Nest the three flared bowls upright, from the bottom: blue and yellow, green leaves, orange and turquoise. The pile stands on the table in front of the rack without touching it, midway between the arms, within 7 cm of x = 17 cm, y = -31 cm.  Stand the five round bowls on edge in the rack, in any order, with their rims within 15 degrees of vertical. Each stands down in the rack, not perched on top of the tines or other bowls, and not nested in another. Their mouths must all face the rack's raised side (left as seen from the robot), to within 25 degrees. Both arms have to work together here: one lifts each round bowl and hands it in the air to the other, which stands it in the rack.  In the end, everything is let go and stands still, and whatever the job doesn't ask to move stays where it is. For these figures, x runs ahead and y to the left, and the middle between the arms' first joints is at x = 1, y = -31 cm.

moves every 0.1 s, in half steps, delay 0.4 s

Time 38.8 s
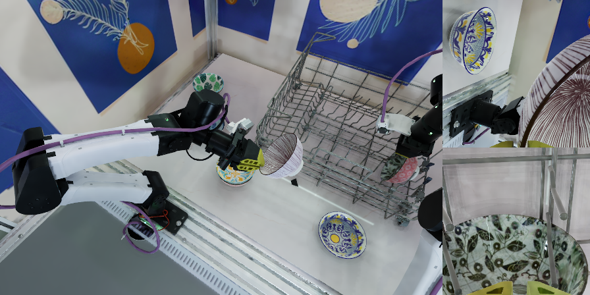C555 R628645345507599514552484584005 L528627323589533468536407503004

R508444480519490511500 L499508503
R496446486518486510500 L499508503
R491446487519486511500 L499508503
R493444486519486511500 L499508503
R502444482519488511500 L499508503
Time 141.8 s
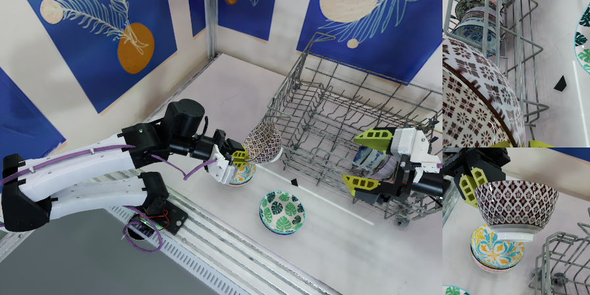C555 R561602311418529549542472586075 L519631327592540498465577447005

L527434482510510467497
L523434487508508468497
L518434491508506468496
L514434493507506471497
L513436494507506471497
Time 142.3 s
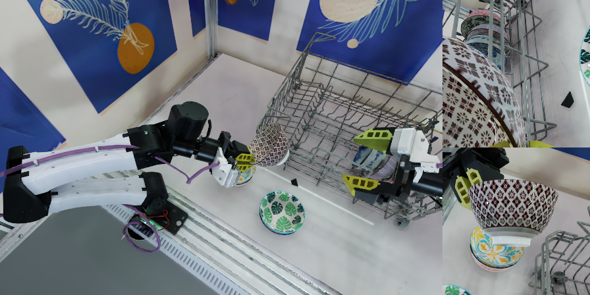C555 R562602311418529550543472586075 L522630325593537494466579450005

L513436494508506473497
L513436494508506473497
L512440492507506474497
L510448493505506478497
L507458493505504482496
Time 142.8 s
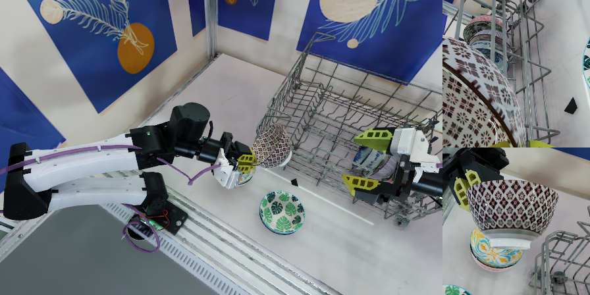C555 R562602311418529550543472586075 L524629325594535493467580450005

L506470494504504488497
L502478496502502492497
L502486499
L500492500
L498494501
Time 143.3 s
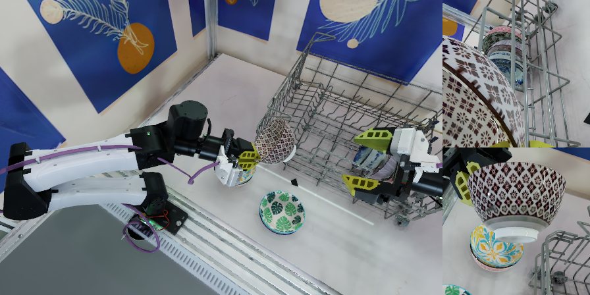C555 R562602311418529550543472586075 L525625324596528492472583453005

L498496501
hold
hold
hold
hold
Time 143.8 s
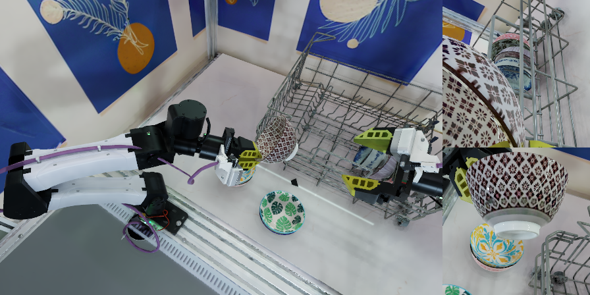C555 R562602311418529550543472586075 L526623324596525492474584453005

R481518515
R462536530499500498500
R457538533
R461526542506506494500
R462522551510510493500
R467518548510510493500
R470520549508510494500
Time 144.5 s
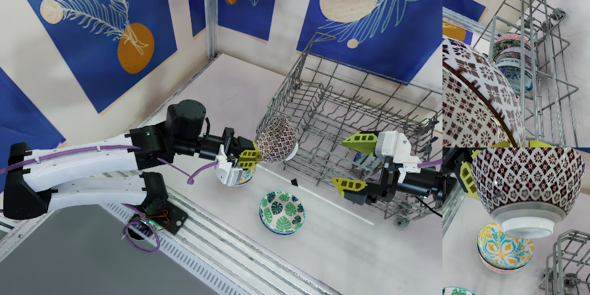C555 R557608312417530546540476588075 L525623324597525492474585453005

R476516551509510496500
R479520548508510497500
R486512538506508498500
R491504534508508497500
R492500532508508497500
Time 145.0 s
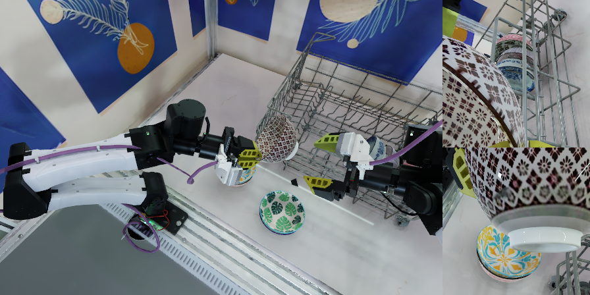C555 R547615318417533546539475589075 L526622324597524492475585453005

R490502528506506498500
R490506525506506498500
R492506524506506498500
R492504524506504498500
R492502524506504498500
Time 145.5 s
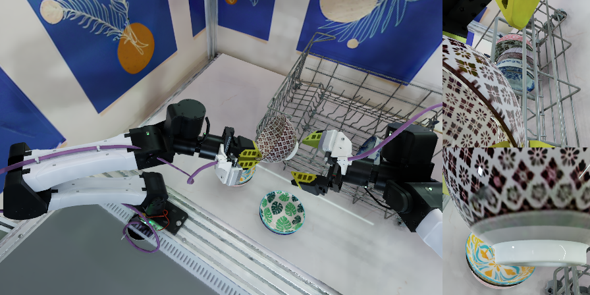C555 R543619322419534547540474588075 L526622324597524492475585453005

R494500523504504499500
R496496519506504498500
R501494516506504498500
R503492515506504498500
R504492514506504498500
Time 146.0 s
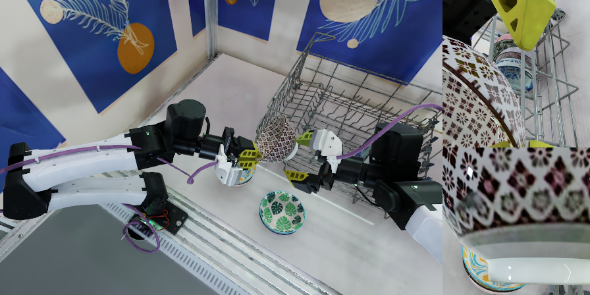C555 R540621325419534547541474588075 L525623324597525492474584453005

R503492512506504498500
R503492512506504498500
R502492511504504499500
R501494509
R501496504
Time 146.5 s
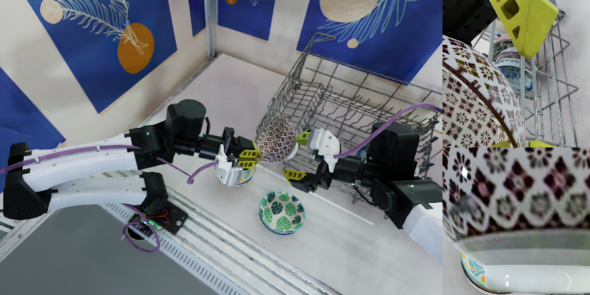C555 R540622325419534548541474588075 L525623324596525492474584453005

R499496503
R500496500
hold
hold
R500490500
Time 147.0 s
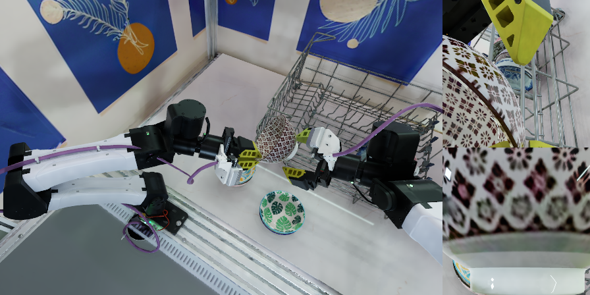C555 R540621327420534550542472586075 L525623324596525492474584453005

R498484501
R498486501
R498486501
R500492500
R500492500
R500492500
R500492500
R502496499
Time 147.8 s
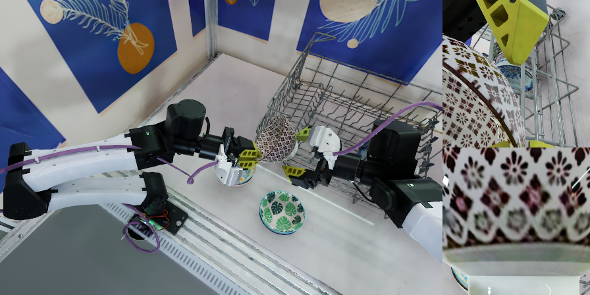C555 R540620327420533550542472586075 L525623324597525492474584453005

hold
R501504497
hold
hold
hold
hold
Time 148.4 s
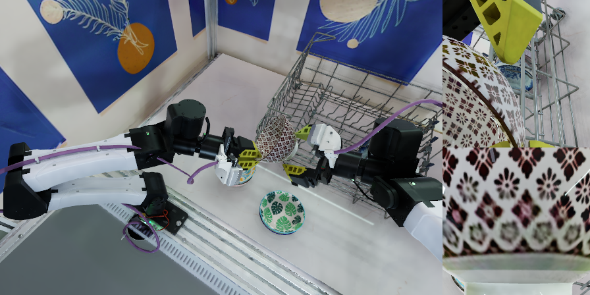C555 R540619327420533550542472586075 L525623324597525492474584453005

R500498500501500502460
R500498500501500502460
R500498500501500502460
R497498499503498501460
R499498498503498501460
